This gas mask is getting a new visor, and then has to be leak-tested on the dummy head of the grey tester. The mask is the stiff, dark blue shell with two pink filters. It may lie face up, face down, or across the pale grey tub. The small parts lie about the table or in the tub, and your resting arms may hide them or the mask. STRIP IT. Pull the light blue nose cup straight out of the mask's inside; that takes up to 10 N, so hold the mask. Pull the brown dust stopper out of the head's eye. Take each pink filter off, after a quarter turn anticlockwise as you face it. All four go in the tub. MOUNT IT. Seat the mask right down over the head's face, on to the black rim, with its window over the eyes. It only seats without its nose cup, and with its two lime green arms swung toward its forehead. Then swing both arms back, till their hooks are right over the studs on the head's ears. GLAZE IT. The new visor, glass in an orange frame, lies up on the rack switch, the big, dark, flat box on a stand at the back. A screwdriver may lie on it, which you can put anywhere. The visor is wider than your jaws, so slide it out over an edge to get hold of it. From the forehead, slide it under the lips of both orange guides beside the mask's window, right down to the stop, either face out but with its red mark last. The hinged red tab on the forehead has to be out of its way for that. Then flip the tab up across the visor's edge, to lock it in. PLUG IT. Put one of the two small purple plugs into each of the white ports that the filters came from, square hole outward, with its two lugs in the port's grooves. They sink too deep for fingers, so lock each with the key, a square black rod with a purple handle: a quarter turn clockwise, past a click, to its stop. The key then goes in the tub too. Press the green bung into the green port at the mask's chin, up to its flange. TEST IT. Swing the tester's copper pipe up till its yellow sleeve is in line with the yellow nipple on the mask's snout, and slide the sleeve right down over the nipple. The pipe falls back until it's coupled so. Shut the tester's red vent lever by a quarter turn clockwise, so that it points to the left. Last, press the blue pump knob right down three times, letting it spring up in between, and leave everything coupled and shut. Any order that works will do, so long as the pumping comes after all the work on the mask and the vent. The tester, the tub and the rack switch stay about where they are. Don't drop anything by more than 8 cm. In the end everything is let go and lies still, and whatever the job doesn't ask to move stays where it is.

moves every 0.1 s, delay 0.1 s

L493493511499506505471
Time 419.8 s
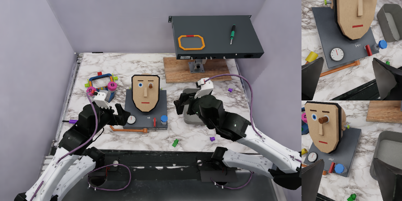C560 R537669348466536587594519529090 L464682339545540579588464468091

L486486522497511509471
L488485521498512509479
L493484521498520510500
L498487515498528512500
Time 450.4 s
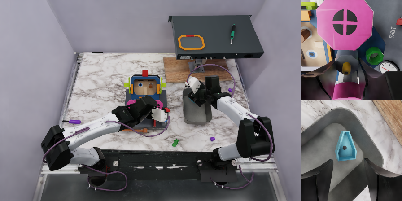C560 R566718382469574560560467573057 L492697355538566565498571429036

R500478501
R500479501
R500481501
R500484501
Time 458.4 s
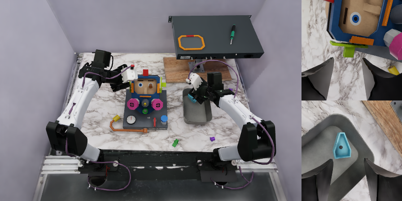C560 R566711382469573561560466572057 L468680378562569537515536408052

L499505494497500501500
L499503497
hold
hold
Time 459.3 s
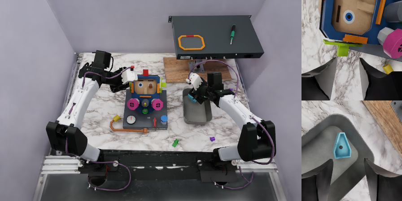C560 R566711382469573561560466572057 L468681376562571534514532406028

L502509506500500500486
L502512509500500500493
L503515512
L503515515
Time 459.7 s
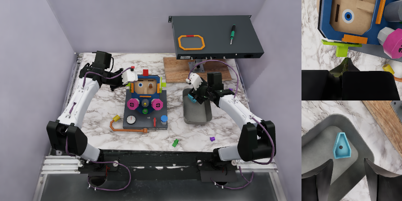C560 R566711382469573561560466572057 L468683377562571533514531406000

L503513517
L502512517
L502511518
L501512516
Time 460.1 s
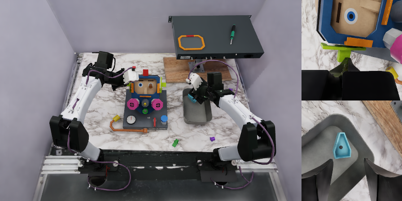C560 R566711382469573561560466572057 L468687380562572532514530406000

L501514516
L501517516
L501518516502501499500
L500519513
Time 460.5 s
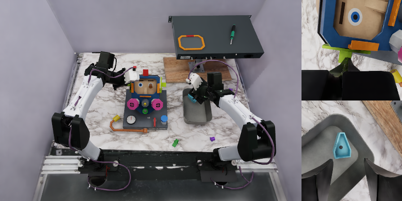C560 R566711382469573561560466572057 L469689382562571533514531406000

L500520510
L500521505
L499520503
L499518502
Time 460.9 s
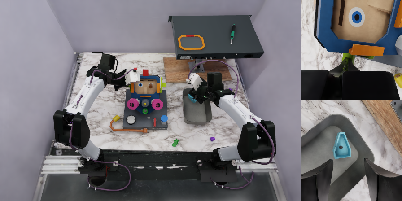C560 R566711382469573561560466572057 L470694384563570533513532406000

L499515500
L498514498
L497514495
L497514493
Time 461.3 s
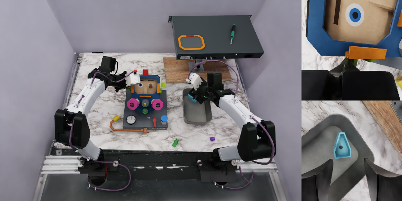C560 R566711382469573561560466572057 L470697384563570534513533407000

L497509494
L497505495
L496504494497499501500
L496504493497499501500
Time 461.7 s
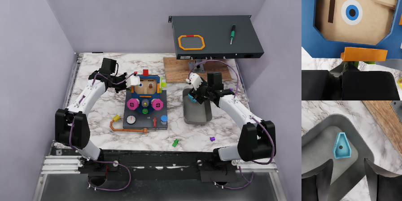C560 R566711382469573561560466572057 L470699385563569534513535407000

L496504493497499501500
L495504494497499501500
L496504493497499501500
L497504493497499501500
L498504493497499501500
L497504494497499501500
L497504495496499501500
L498504496497499501500
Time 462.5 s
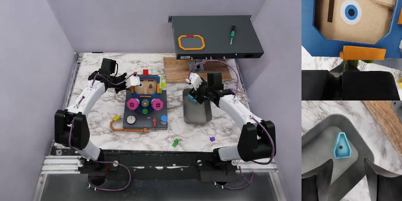C560 R566711382469573561560466572057 L470699384563569535513535407000

L499504496497499501500
L499504496497499501500
L498504497497499501500
L498504497
L498504497
L498504497
L498503497
L498503497
L499503497
L499503497
L499503497
L499503498
L499503498
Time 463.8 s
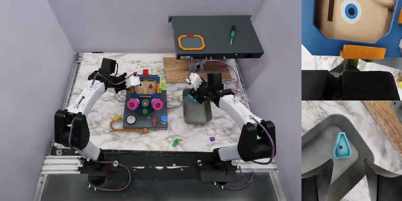C560 R566711382469573561560466572057 L469699384563570535513535407000

L500503498
L500504498
L500504498
R491488498500496501460 L499498502
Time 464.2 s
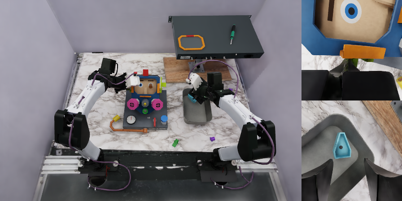C560 R566711382469573561560466572057 L469699384563570535513535407000

R481476497499493501460 L498493506
R475469496499491502460 L498490508
R469458497500488503480 L499486512
R468458495499487503486 L499482517503501498500
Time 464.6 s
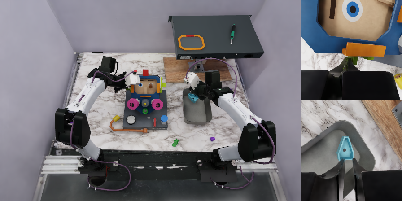C560 R561707382465573559556466575008 L468698384561573532514529405000

R470464491497488502500 L502479520506502498500
R467467489496486502500 L496474515510504497500
R466470488495485502500 L491467512516505496500
R467473488495486502500 L487461513521505495500
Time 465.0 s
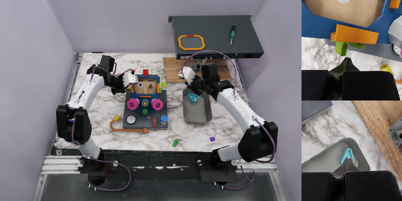C560 R551696382457571555548467581000 L464701378557579520517513402000

R465473487495485502500 L483456511525506494500
R462473486495484502500 L484455507526508494500
R464475487495484502500 L486458507526509494500
R461478487496483503500 L495464516525509495500
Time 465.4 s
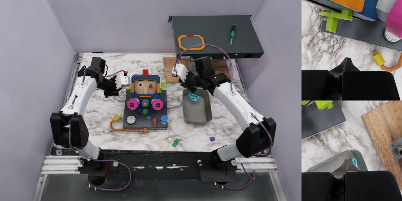C560 R540688380449572547537470588000 L456697372557579521520512403000

R463482486496483503500 L503469523525509496500
R464485485496484502500 L509473530525509496500
R473487488496487502500 L510473532525509496500
R478489489497489502500 L510472534525508496500
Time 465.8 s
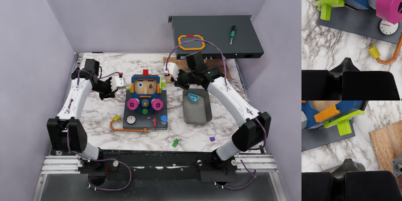C560 R528684378441572537524473593000 L452696368558579521520511403000

R482491491497490502500 L510471534526508496500
R481492491498490502500 L509472534525507497500
R481492492498491502500 L507474534523505497500
R484492492499492502500 L504480532520503498500
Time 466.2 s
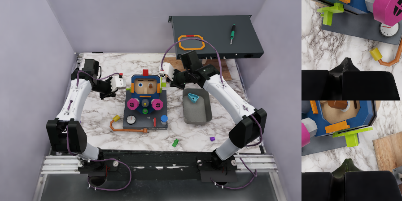C560 R523684377438572530517475595000 L454694369561576523516517403000

R487491493499493502500 L503485530516502499500
R489491494499493502500 L501488526513500500500
R488491494499493502500 L500490522511499500500
R488491494499493502500 L500493517508499500500
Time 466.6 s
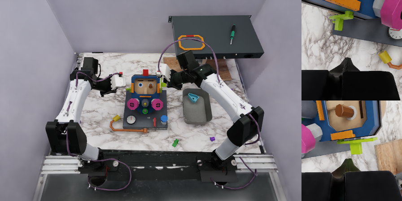C560 R519684376436572527513476596000 L455691373563572528513526404000

R490492494499494502500 L500496512505499500500
R494491494499496502500 L500499507
R497491495499497502500 L499500504
R498491496499497502500
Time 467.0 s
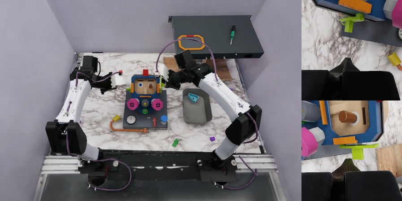C560 R517684376435572525510476597000 L455689377563570533513532406000

R498491496499497502500 L499502499
R498491496500497502500 L499502499
R498492497 L499503499
R499496497 L499503499
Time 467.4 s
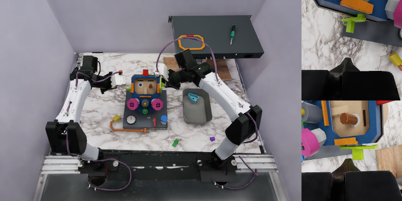C560 R517682375434572523509477597000 L455689377563570534513533407000

R500498498 L499503499
L499503499
L499503499
R501498501 L499502499
